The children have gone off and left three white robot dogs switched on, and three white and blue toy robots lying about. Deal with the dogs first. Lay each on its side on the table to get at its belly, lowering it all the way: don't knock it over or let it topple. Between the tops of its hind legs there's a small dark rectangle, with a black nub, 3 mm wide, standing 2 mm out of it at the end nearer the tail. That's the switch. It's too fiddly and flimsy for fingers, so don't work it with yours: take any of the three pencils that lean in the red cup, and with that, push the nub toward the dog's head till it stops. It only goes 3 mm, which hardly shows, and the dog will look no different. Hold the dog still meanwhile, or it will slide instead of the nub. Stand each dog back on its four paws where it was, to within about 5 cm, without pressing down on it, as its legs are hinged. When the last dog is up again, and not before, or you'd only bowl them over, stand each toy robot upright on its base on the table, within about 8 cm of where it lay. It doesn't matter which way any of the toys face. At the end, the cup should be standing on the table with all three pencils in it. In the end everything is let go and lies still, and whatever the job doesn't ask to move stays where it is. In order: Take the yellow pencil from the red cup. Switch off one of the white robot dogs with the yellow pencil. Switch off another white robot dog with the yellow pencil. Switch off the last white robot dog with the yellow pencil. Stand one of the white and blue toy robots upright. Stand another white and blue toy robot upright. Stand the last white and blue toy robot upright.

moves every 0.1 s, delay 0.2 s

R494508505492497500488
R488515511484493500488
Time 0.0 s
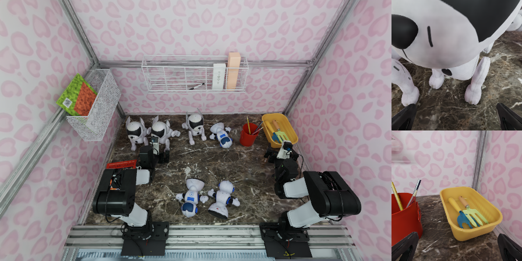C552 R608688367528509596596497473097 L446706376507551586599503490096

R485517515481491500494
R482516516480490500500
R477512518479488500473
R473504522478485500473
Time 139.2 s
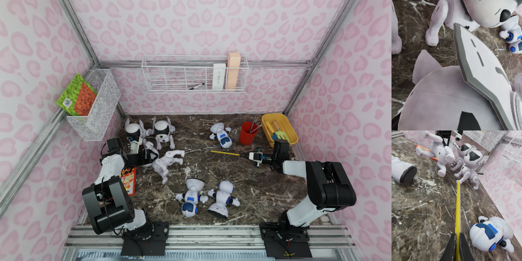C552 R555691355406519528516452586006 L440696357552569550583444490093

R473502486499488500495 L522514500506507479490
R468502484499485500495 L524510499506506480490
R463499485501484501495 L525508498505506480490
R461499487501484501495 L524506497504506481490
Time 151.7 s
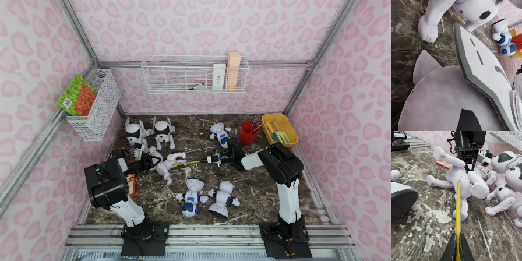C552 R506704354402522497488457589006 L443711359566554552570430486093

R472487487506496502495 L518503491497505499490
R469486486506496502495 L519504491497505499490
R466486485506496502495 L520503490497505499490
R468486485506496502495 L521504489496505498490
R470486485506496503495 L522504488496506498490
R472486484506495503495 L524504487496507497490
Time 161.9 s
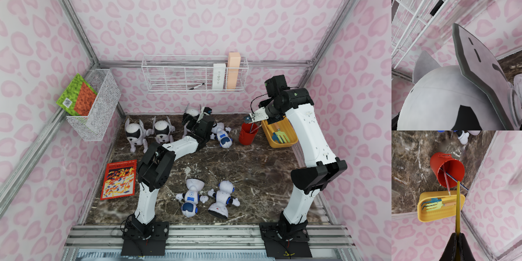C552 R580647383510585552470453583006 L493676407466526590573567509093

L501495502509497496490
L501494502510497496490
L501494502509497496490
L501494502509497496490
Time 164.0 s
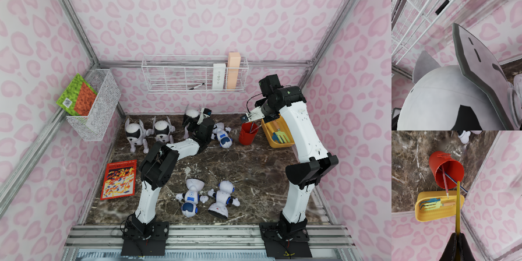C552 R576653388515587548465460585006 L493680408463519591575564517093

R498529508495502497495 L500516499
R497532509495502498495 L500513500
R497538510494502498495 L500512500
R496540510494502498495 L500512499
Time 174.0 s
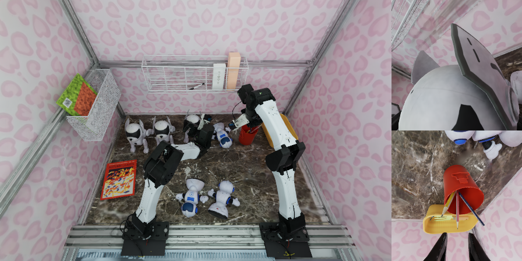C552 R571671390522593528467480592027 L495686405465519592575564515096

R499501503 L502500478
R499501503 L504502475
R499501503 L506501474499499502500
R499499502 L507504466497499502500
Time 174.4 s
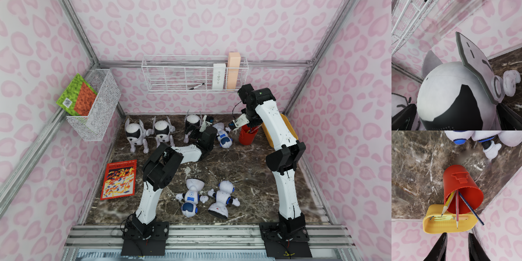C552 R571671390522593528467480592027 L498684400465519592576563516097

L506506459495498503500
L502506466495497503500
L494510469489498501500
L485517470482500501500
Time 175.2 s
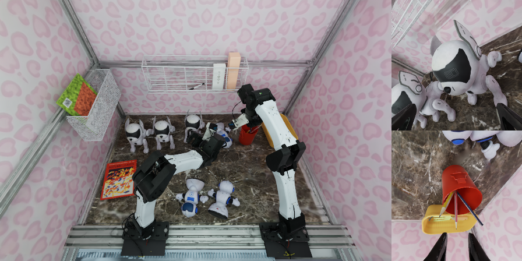C552 R570671391522593529467479592027 L498681383469534589579561504097

R487499499508512506500 L468520471475498498500
R487498502508512506500 L470515468476497497500
R489499505508512506500 L471510466477497496500
R493502505506510505500 L473505469480497496500
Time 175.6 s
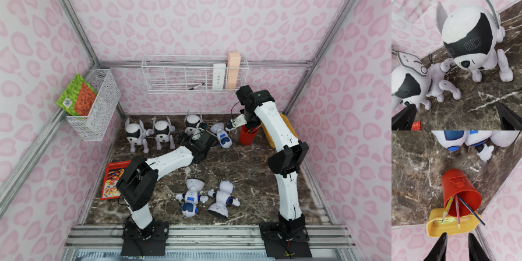C552 R567670389520592532477472593027 L488683376470553579582557493097

R489505498506513505500 L472496467481496495500
R484505493508515507500 L473493465479495495500
R483503493508515507500 L475496466480496497500
R481504494510516508500 L473495463479495497500
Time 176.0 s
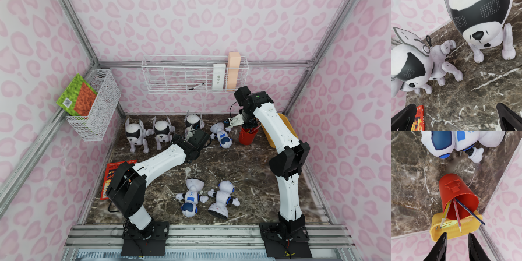C552 R564672388520592534490467594027 L481680368471567569586550487097

R482505497511518509500 L471495458478495497500
R486509496510517508500 L473495460479495497500
R483510497512518509500 L472488463482494496500
R481512498513520510500 L472483465485493495500
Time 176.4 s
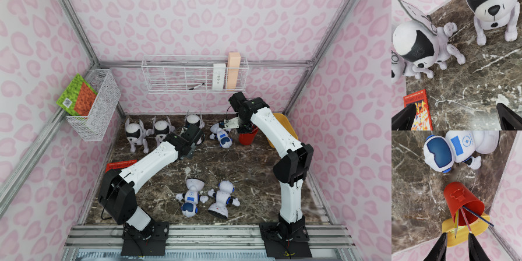C552 R558674383518591538507460591027 L473674359473579556589542484097

R484509501512517509500 L477486471488494496500
R482511503514518510525 L484494478490496498500
R481514503515520511525 L491503484491498501500
R479518501517522513540 L494508489492499502500
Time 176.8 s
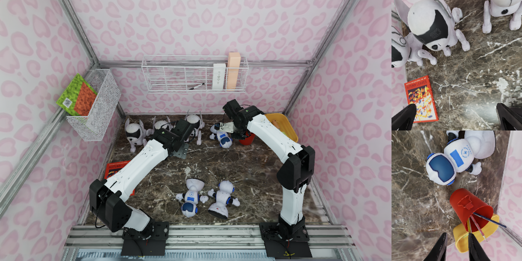C552 R553678381517589543522454586039 L467668354476583550592536486097

R476519502518522514528 L495507492494498502500
R477518504519523515529 L496506493495498502500
R479516507521523515515 L496506494495498502500
R481515507521523516508 L496506495495499502500
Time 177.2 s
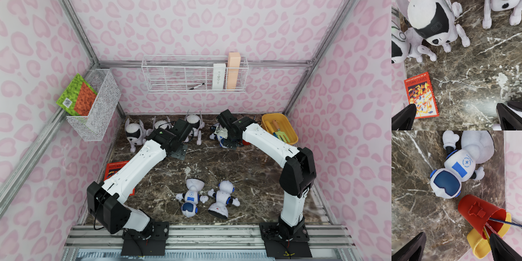C552 R545687377517584551544447572089 L467669352475584548592536486097

R483513507521523516500 L498504497496499501500
R486510508521524516500 L499503499
R489508508522524516500
R493508508521524515500
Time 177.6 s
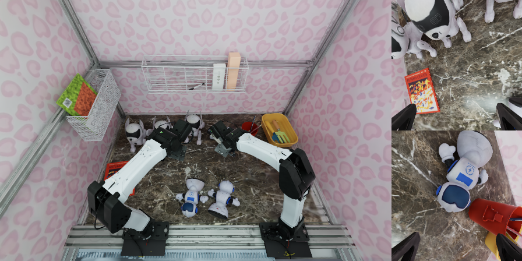C552 R540693376518578560563443553093 L466670351473586544592536485097

R496509507521524515500
R498508509521524514500
R499511509521524514500
R501514509520523513500
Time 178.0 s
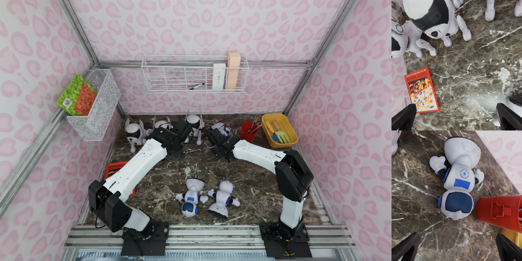C552 R539695376521570568577445533093 L466670351473586544592536485097

R502518509520523512500
R504523509519523510500
R505523508518522509500
R505518507515518507500
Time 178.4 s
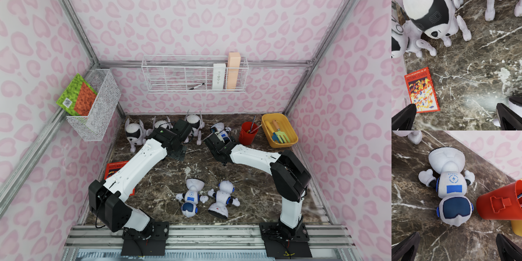C552 R538698378527561575588453507093 L466670351473586544592536485097

R505516505512514504500
R504515503509510502500
R504518502507508500500
R504520500506507498500
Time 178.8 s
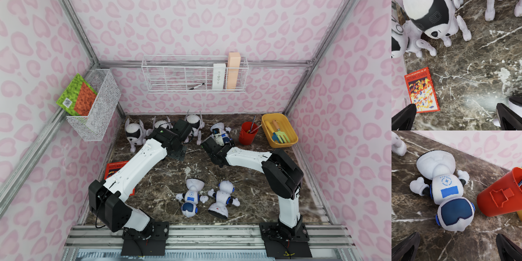C552 R538700379533554577591460489093 L466670351473586544592536485097

R504522500505507498500
R504519500504506497500
R504516500503505497500
R504513500502504497500
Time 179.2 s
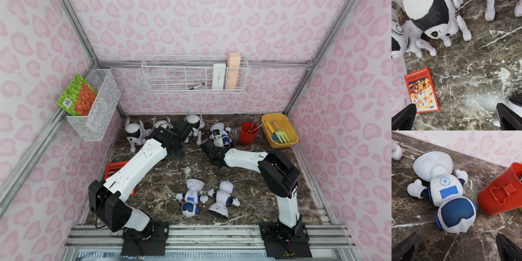C552 R538703379535552578591462484093 L466670351473586544592536485097

R504511500502503497500
R504511500502503496500
R504511500502502496500
R503511500501502496500
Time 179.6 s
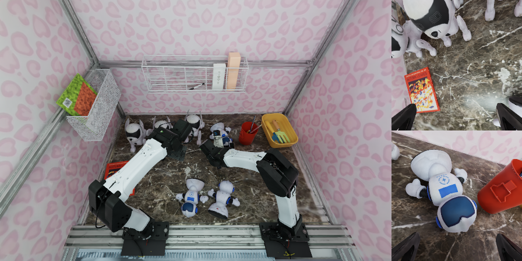C552 R539704379537551578591462482093 L466670351473586544592536485097

R502507500
R501502500
hold
hold
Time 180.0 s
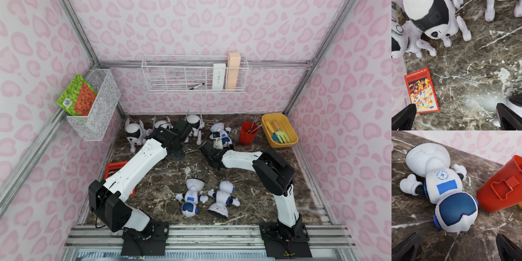C552 R540706379539550577589459481093 L466670351473586544592536485097

hold
hold
R500503510500498501500
R500506519501497501500
R504511525
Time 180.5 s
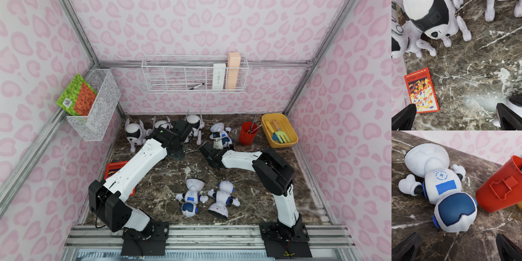C552 R539706379539549578589460481093 L466670351473586544592536485097

R507516526
R506513519498498501500
R503510516498497501500
R501508514498497502500
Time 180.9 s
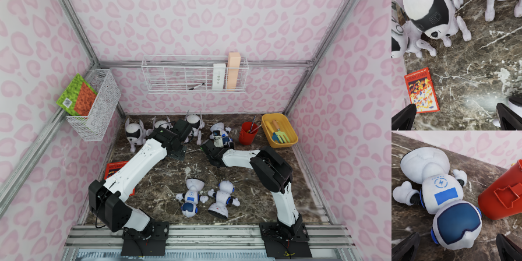C552 R542709386540547579589459479093 L466670351473586544592536485097

R501509515498497502500
R500509511497497501500
R501507511498498501500
R500506511498498502500
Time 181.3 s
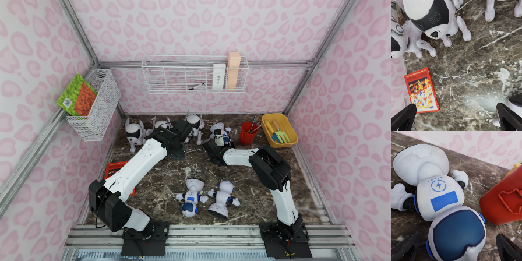C552 R543711388539548579589459480093 L466670351473586544592536485097

R500506512498498502500
R501506513498498502500
R502506513498498502500
R500504511499498502500
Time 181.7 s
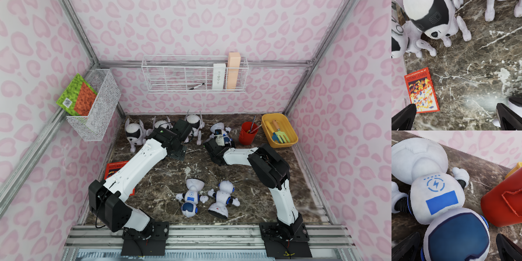C552 R544713389540548578589458480093 L466670351473586544592536485097

R498502509499498502500
R496501507499498502500
R496501507499498502500
R497501506499498502500
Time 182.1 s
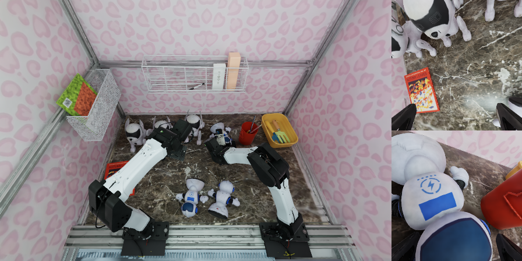C552 R545714390540548578589458480093 L466670351473586544592536485097

R497501506498498502500
R498501505499498502500
R499501504
hold
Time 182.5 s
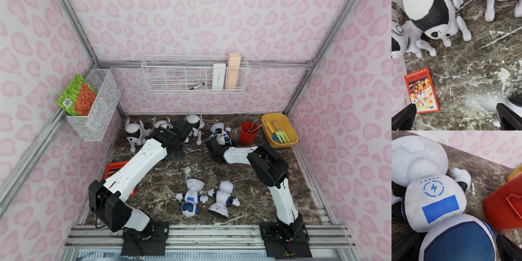C552 R544713392539549578589459481093 L466670351473586544592536485097

hold
hold
R500501499500500500461
R501501499500500500461
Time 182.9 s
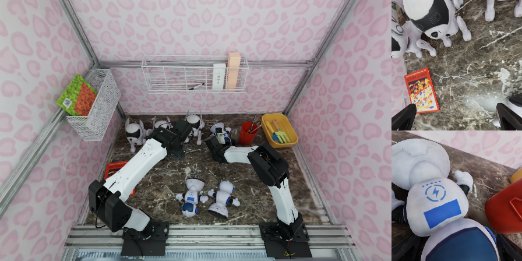C552 R544714392537550578590460482088 L466670351473586544592536485097

R501500499500500500473
R501500499500500500473
R501500499500501500473
hold
hold
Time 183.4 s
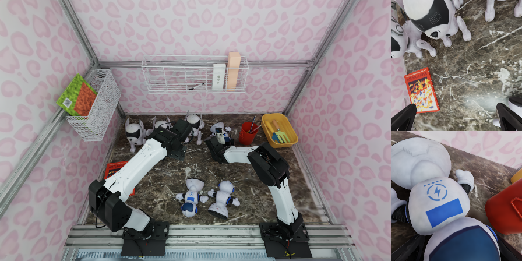C552 R544714392537550578590460483082 L466670351473586544592536485097

R501501499500501500480
R501499499500501500480
R501499499500501500480
R502490498495495496490
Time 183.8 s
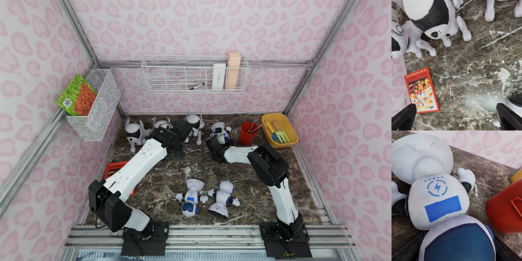C552 R544714392537550578590460483075 L466670351473586544592536485097

R502481498491489493490
R503470498488485491490
R504461498487483491490
R503458499486480490490
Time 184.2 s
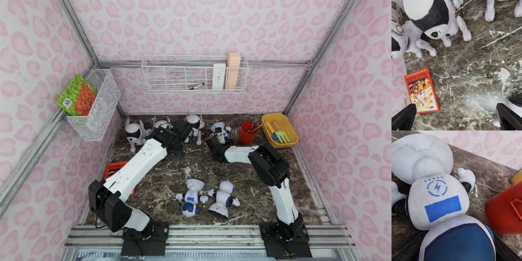C552 R545713392535553577589456490075 L466670351473586544592536485097

R502457502486478491490
R502454505486477491490
R501452507485476491490
R501450507486476491490
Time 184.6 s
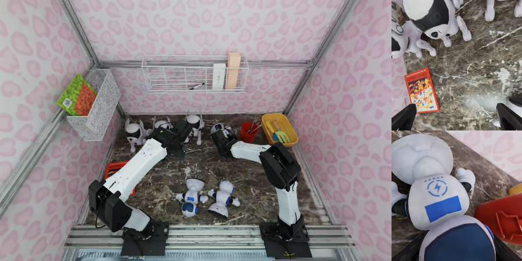C552 R548706392529563572584447514075 L466670351473586544592536485097

R500448507488476492490
R500451506489476491490
R499454507490476490490
R498457507491475489490
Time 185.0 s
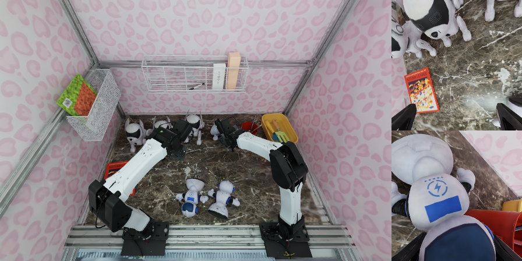C552 R550696395521573564571443541075 L466670351473586544592536485097

R498460506491475488490
R498466506491476487490
R499471507490476486490
R498479508490476484490
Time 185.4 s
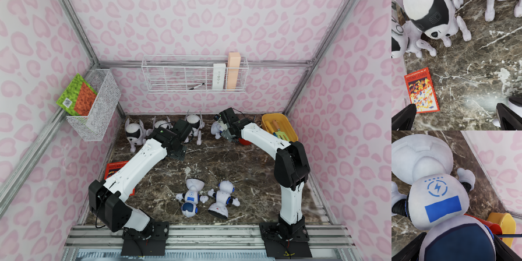C552 R551686397517576562557441557075 L466670351473586544592536485097

R497483507491476483490
R497485505491476482490
R495484505492476483490
R494482507494476483490
